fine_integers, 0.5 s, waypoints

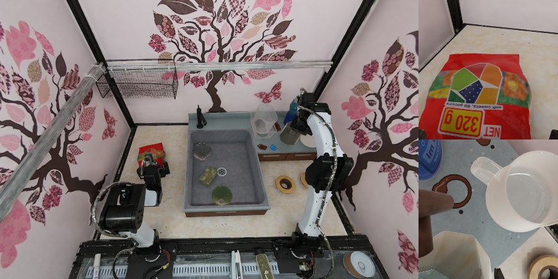R 474 -408 220, 33 -35 -88, -63 -78 7, 11. L 384 354 86, 90 29 -32, 29 -96 -4, 95. Camera -126 62 885, 64 -1 -77, -2 -100 -1
47411,-40784,22006,26833,-9220,6498,1140,38444,35379,8628,-23810,-3136,-16933,9482

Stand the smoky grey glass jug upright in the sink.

47232,-40829,22846,26744,-9360,6701,0,38443,35394,8643,-23801,-3141,-16938,9480
